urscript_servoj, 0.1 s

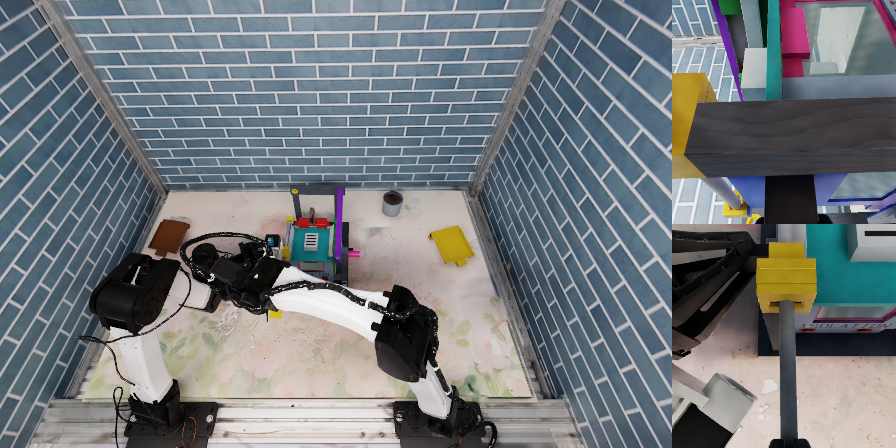R joints 68 114 106 -65 35 62, 262 61 180, 62 -2 -79, -2 -100 0, 7. L joints -12 114 38 74 50 92, 392 93 128, 47 -88 -3, 0 3 -100, 22. Camera -120 -86 875, 63 1 -78, 0 -100 -2
servoj([1.1802, 1.9979, 1.8559, -1.1348, 0.6180, 1.0869]) # right
rq_move(236) # right
servoj([-0.2070, 1.9982, 0.6634, 1.2978, 0.8757, 1.6066]) # left
rq_move(196) # left

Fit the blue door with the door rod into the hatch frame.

servoj([1.1465, 2.0193, 1.8651, -1.0927, 0.6310, 1.0489]) # right
rq_move(255) # right
servoj([-0.2068, 1.9982, 0.6636, 1.2980, 0.8775, 1.6078]) # left
rq_move(255) # left
